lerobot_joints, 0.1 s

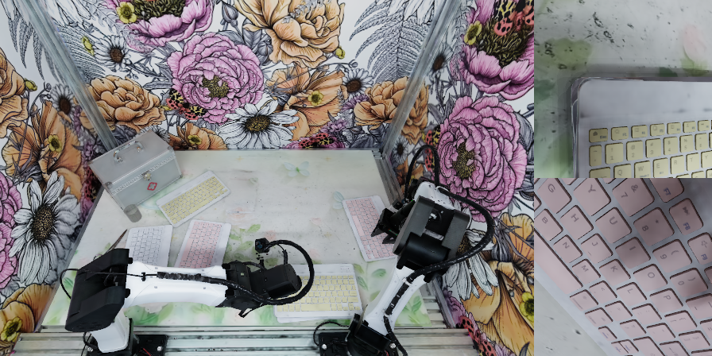R joints -32 113 81 -68 -18 -6, 300 -430 55, 2 34 -94, -47 -83 -31, 39. L joints -78 103 69 -28 -23 -77, 152 -95 90, 47 -34 -81, -2 -93 37, 41. Camera -147 -66 877, 65 0 -76, -1 -100 0
{"right_j1.pos": -31.8, "right_j2.pos": 112.9, "right_j3.pos": 81.1, "right_j4.pos": -67.7, "right_j5.pos": -17.8, "right_j6.pos": -5.6, "right_grip.pos": 42, "left_j1.pos": -77.8, "left_j2.pos": 102.7, "left_j3.pos": 69.0, "left_j4.pos": -28.2, "left_j5.pos": -23.2, "left_j6.pos": -76.7, "left_grip.pos": 44}

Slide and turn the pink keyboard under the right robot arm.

{"right_j1.pos": -31.1, "right_j2.pos": 111.1, "right_j3.pos": 81.3, "right_j4.pos": -66.6, "right_j5.pos": -19.2, "right_j6.pos": -5.7, "right_grip.pos": 42, "left_j1.pos": -77.8, "left_j2.pos": 102.7, "left_j3.pos": 69.0, "left_j4.pos": -28.2, "left_j5.pos": -23.2, "left_j6.pos": -76.7, "left_grip.pos": 43}
